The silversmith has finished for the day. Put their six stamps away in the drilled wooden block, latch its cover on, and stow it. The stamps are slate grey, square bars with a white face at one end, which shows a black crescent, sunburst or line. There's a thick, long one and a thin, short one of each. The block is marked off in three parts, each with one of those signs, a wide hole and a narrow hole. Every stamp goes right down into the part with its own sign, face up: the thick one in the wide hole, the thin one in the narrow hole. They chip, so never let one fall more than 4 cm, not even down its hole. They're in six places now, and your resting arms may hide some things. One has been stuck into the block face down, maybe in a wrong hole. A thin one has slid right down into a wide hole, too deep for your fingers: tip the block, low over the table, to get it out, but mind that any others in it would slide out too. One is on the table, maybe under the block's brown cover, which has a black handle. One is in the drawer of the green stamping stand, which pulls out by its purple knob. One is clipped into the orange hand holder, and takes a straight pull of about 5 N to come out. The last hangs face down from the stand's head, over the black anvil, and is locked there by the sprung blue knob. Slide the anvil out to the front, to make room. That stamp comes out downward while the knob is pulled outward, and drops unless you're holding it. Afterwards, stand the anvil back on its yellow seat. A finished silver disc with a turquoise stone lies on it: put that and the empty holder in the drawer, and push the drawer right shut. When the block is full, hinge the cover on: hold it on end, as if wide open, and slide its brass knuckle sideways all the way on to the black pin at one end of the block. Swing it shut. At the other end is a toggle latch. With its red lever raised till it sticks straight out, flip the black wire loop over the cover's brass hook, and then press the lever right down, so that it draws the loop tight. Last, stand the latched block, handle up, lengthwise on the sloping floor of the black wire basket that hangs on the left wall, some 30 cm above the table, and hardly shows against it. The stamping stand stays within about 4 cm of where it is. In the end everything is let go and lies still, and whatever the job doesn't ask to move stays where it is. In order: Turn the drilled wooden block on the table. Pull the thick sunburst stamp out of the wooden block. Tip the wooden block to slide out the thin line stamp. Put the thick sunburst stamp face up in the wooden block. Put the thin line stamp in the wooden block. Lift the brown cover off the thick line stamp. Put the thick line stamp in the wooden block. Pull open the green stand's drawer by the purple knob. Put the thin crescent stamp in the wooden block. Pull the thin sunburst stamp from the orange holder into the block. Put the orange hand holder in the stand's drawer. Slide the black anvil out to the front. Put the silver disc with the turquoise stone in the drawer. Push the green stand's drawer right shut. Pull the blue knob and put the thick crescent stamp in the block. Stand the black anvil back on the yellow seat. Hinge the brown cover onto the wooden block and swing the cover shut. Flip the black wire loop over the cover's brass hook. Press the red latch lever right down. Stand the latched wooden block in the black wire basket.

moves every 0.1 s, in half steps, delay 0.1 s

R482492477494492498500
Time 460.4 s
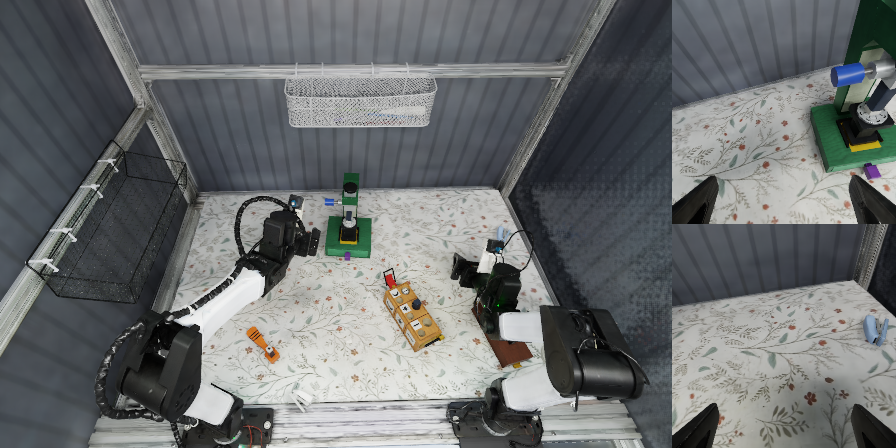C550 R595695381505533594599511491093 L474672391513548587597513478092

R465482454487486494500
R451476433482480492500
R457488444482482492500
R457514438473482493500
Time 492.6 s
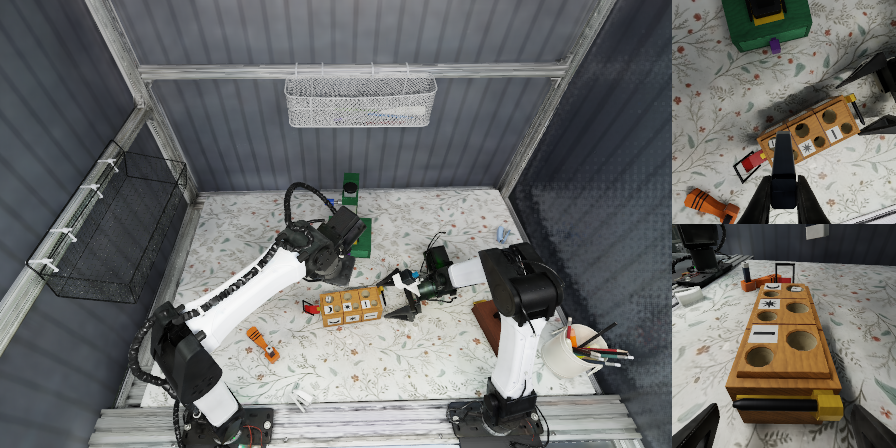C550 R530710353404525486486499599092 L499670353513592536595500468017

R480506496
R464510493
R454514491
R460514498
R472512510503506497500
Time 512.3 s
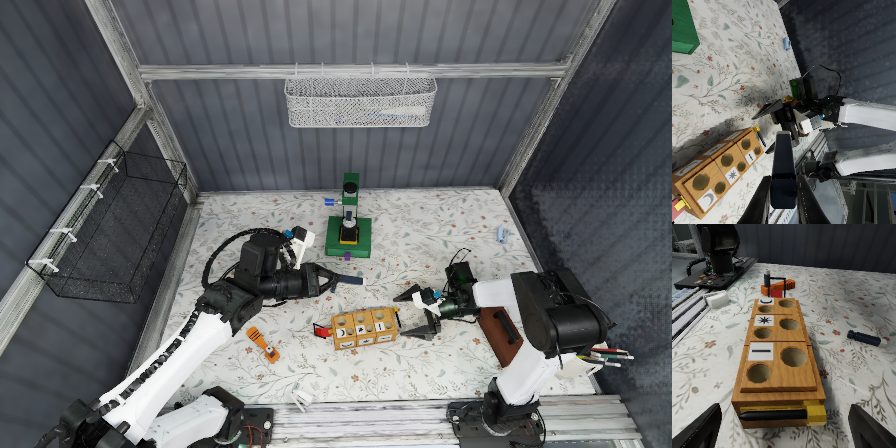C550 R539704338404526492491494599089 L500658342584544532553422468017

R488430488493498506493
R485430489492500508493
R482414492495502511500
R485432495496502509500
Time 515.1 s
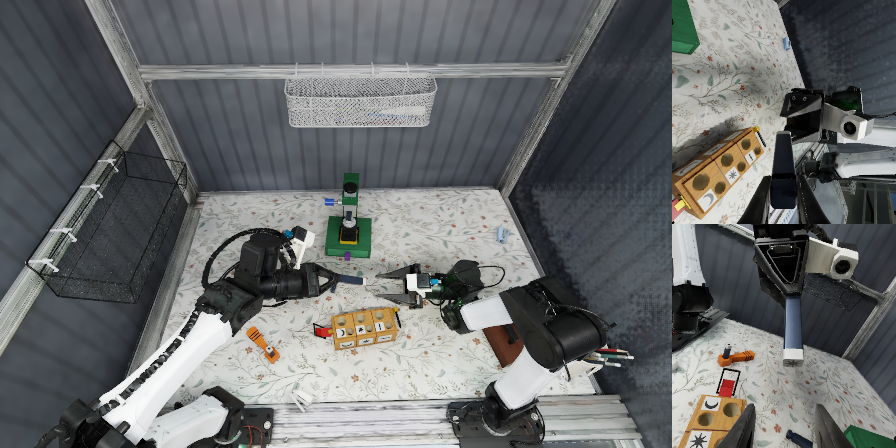C550 R523673344400494501503463593042 L500658342584544532553422468017

hold
hold
hold
hold
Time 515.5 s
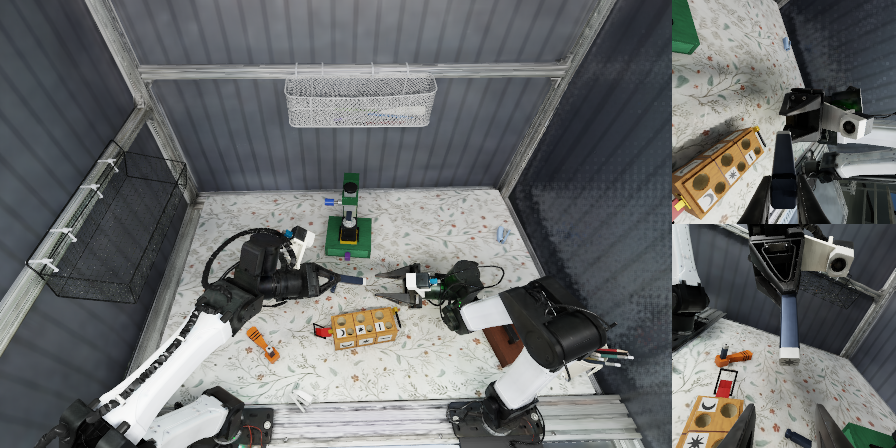C550 R523673345400494503505464593042 L500658342584544532553422468017

R473476497501496498500
R445450496
R444448498
R461456505506500501500
R480484511
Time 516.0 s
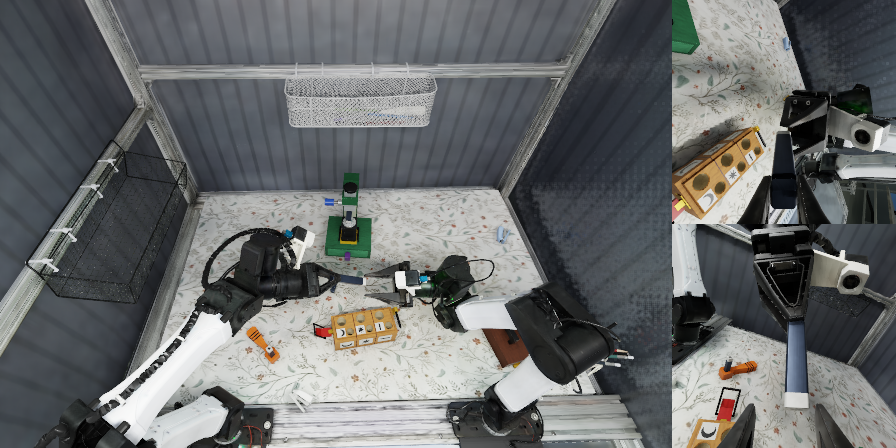C550 R515668342400495498500464593042 L500658342584544532553422468017

R484490511
R481484509
R480480506507502503500
R486482507507502503500
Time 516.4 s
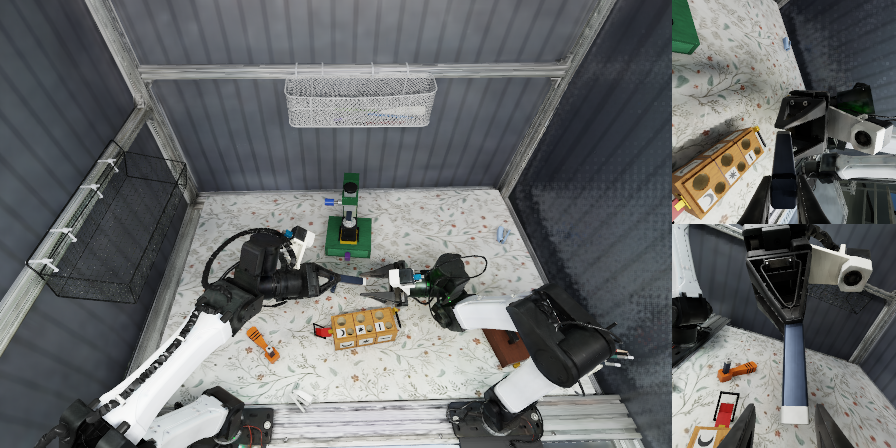C550 R513668342400496500501467594042 L500658342584544532553422468017

R492482508507502503500
R496484509508502501500
R497484507508502501500
R497484507508500501491
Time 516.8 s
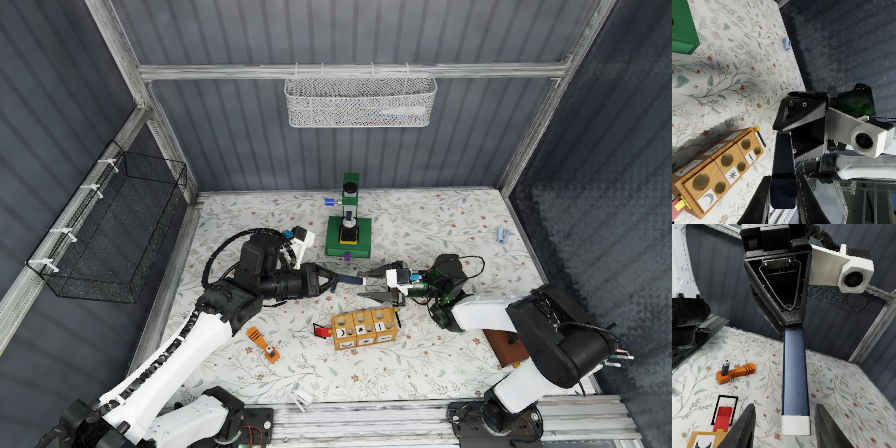C550 R512668342400496500502467594042 L500658342584544532553422468017

R497482507509500504491
R498482506507500503482
R499488502506500502482
R500494500504500502482
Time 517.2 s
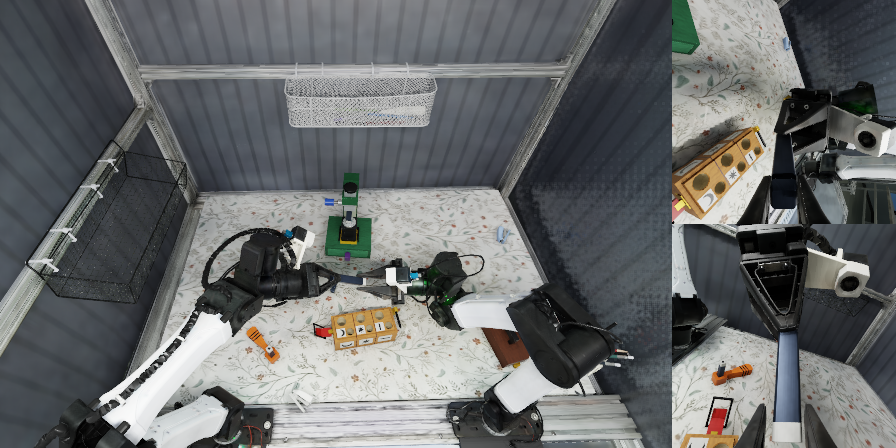C550 R512666343400496501502465594023 L500658342584544532553422468017

R501494498502500501487
R501494498502500501488
R501496498502500501493
R501496498502500501493
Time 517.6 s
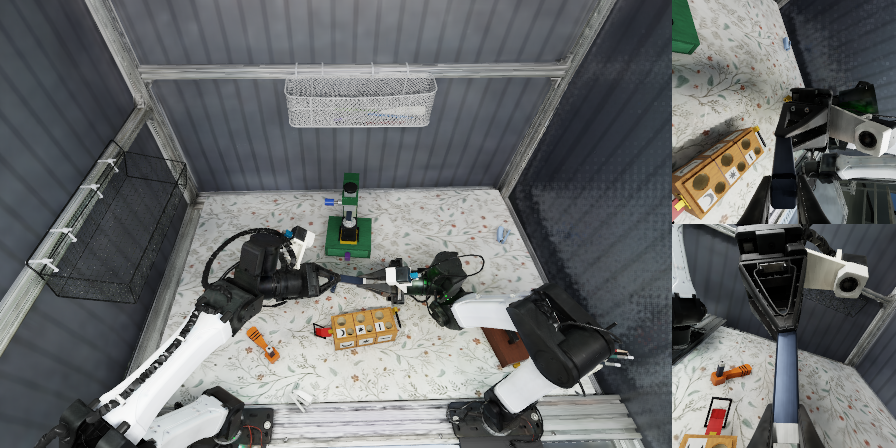C550 R512666343400495501503465594017 L500658342584544532553422468017

R501496498502500501493
R501496498
R501496498
R501496498
R501496498
hold
L498502499498500499523
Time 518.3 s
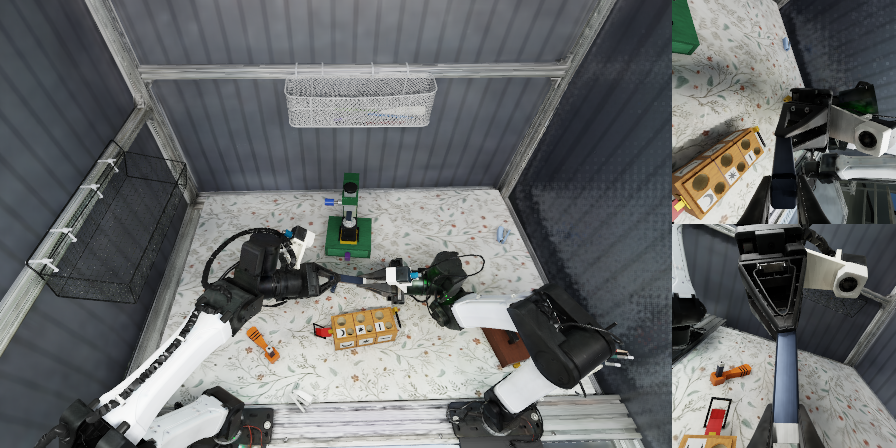C550 R512666344400495501503465593017 L500658342584544532553422468017

L498502499498500499523
L501502498498500499520
hold
hold
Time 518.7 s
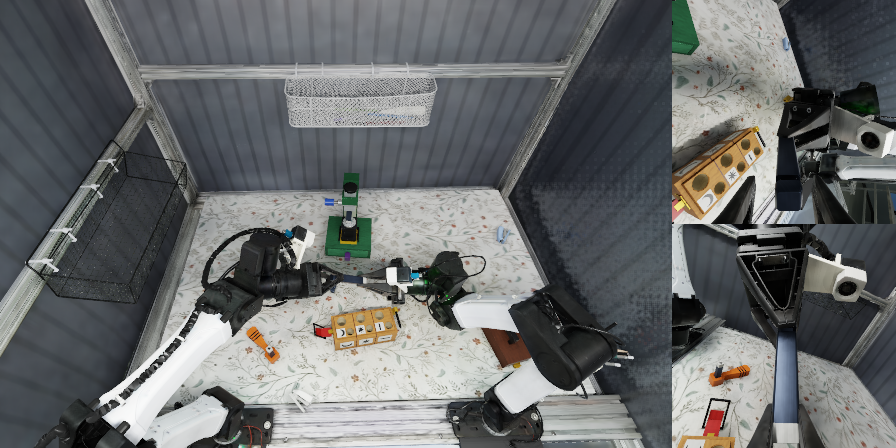C550 R512665343400495501503463593017 L500658342584544532553422468039

hold
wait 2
R500504500
R500504500 L475486491
R500504500 L449472487501500503500
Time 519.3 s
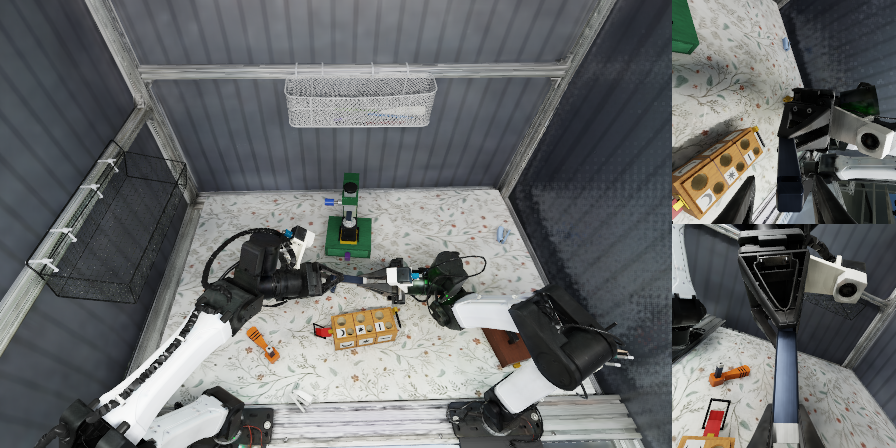C550 R512665343400495501503463593017 L500657342584543532553421468039

R500504500 L448472484
R512514503506498487490 L440482492510502517500
R525522507513496475490 L435504498513502530500
R521522502520492463490 L424520510517500542500
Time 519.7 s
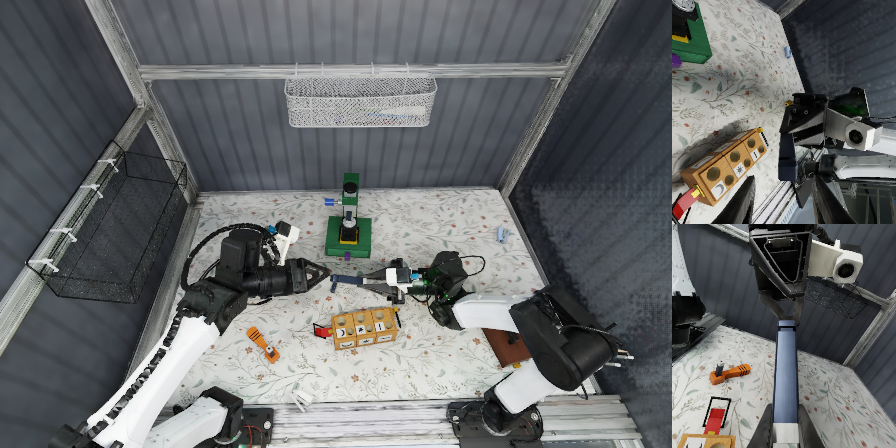C550 R512666343400497501502462593017 L492653342582544536555424467039

R512516498525490457490 L419528515518498549500
R502524490521488450490 L420532518518498554500
R505542485517490446490 L417536521519496556500
R507554479514492443490 L414534522519496556500
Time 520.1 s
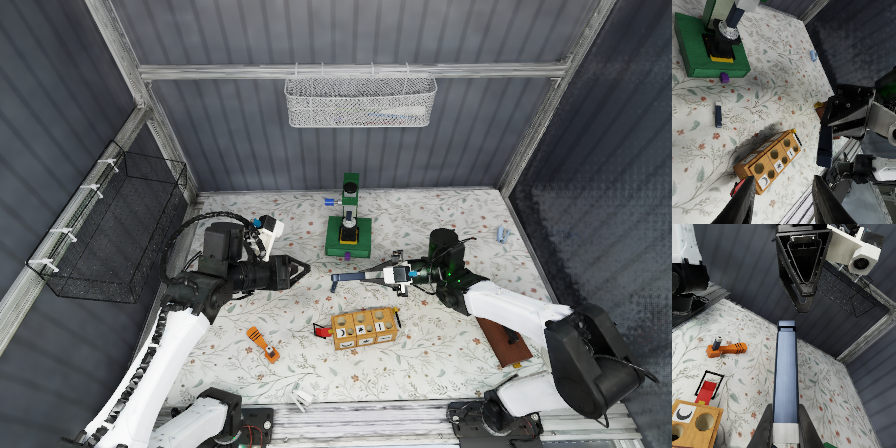C550 R513664345401514499492447584017 L480654346572554544570439462039

R510552476515492441490 L414532524519494556500
R512544477518490443490 L439524515514498543500
R516536479520490443490 L463520506507500529500
R518536479520490443490 L480514500501502518500
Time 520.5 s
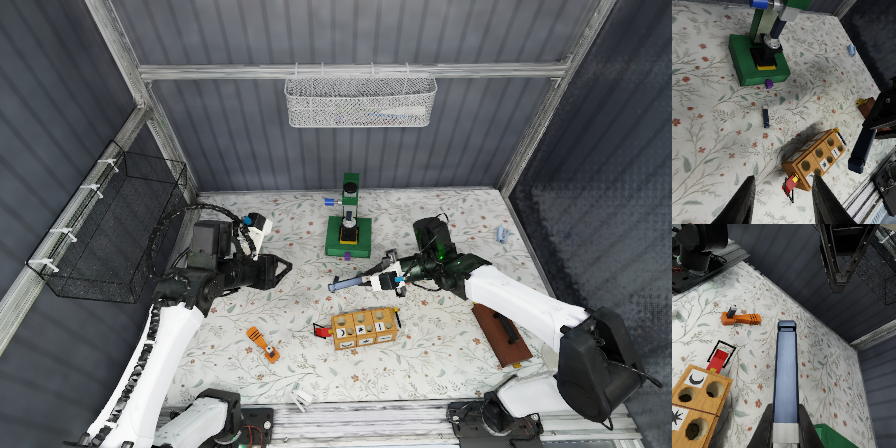C550 R512667344407537498475442577017 L470657350558564551582459459039

R517540481519492441490 L486510498500500511500
R518542484519492441490 L487508499499498508500
R519542486519492441490 L490504498499498508500
R521538487521494442490 L492504499498498506500
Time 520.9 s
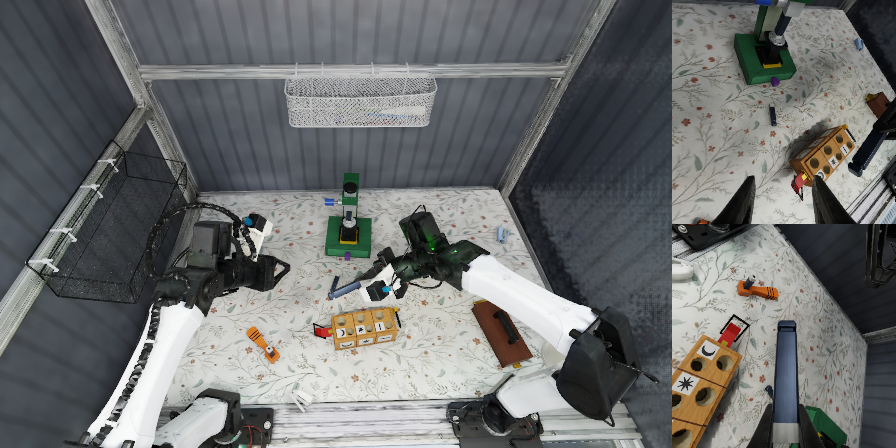C550 R512668343419559502457439567017 L469658350555566551583463458039

R522534490520494443490 L494502498
R522532490520494443490
R523530492521494442490
R525528493523494442490
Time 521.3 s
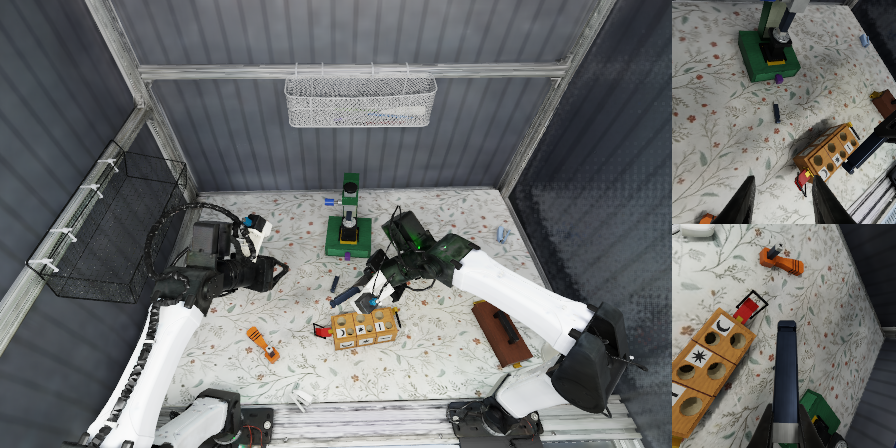C550 R512671341435576508441443557017 L468658349554567551584465458039

R527526494523494442490
R528526495523494442490
R529524497524496440490
R529522497524496440490
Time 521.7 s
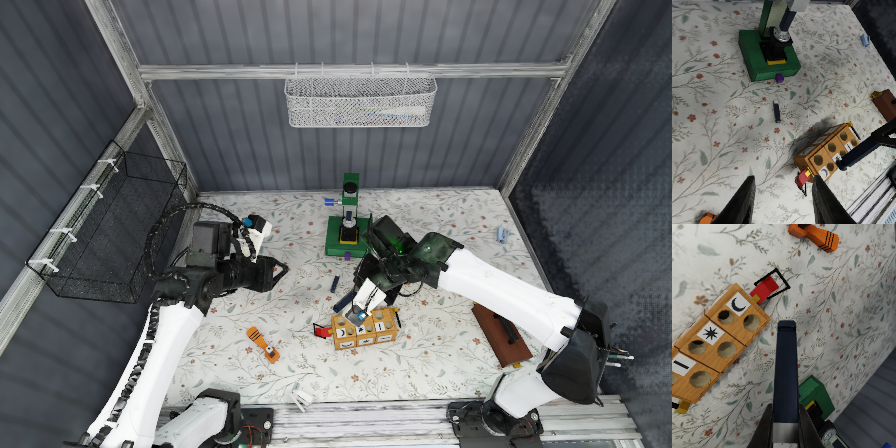C550 R511672340454587517426452547017 L468658349553567551584465459039

R531520498525496441490
R535518500525496441490
R537518501526494439490
R537514501526494439490
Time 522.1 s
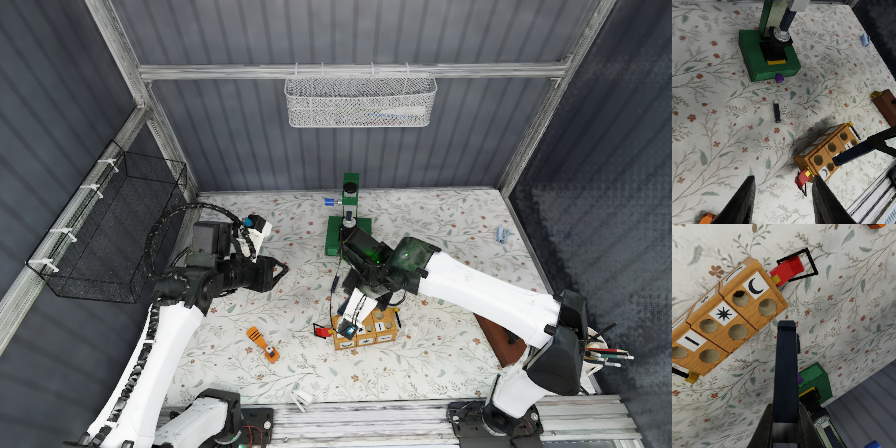C550 R511674339475593528414465538017 L468658349553567551584465459039

R537512501526494439490
R537510501529494438490
R539508501529494438490
R538516503521498450490
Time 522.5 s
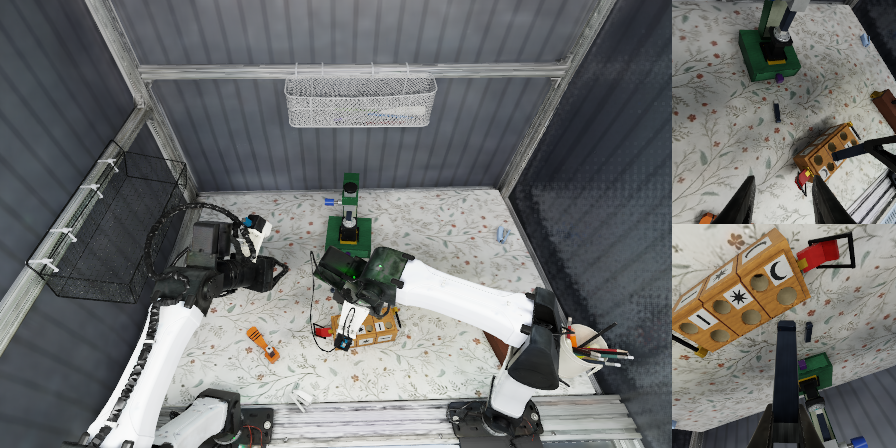C550 R511676338494592540407481530017 L468658349553567551584465459039

R537520505514500463490
R536522507507502473490
R533524505506502476490
R532532501503502477490
